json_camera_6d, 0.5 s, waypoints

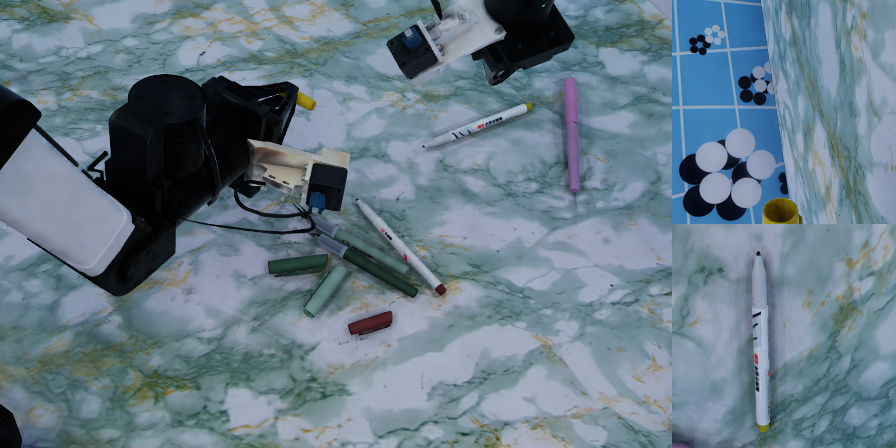R 148 -155 779, -6 37 93, -42 -85 31, 28. L -50 -121 779, 53 -56 64, -16 67 72, 13. Camera 707, 0 -50 -87
{"right": {"position": [0.148, -0.155, 0.779], "rotation": [-0.907, 0.368, -0.202, -0.416, -0.854, 0.311], "gripper": 0.028}, "left": {"position": [-0.050, -0.121, 0.779], "rotation": [0.831, 0.488, -0.267, -0.162, 0.672, 0.723], "gripper": 0.013}}

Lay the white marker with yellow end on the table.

{"right": {"position": [0.147, -0.117, 0.843], "rotation": [-0.910, 0.361, -0.203, -0.414, -0.797, 0.440], "gripper": 0.030}, "left": {"position": [-0.049, -0.122, 0.778], "rotation": [0.833, 0.486, -0.265, -0.162, 0.671, 0.723], "gripper": 0.000}}
